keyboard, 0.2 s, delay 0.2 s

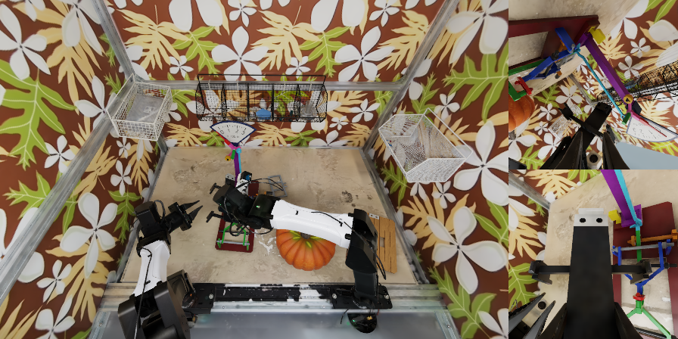R -91 665 395, -38 65 66, 86 52 -3, 39. L -211 704 395, 62 27 74, -51 -57 64, 19. Camera 881, 0 78 63, 100 0 0

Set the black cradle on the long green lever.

R> d4 f7 w3 i1 e1 l6 x39 L> a3 f18 w4 k4 e1 l3
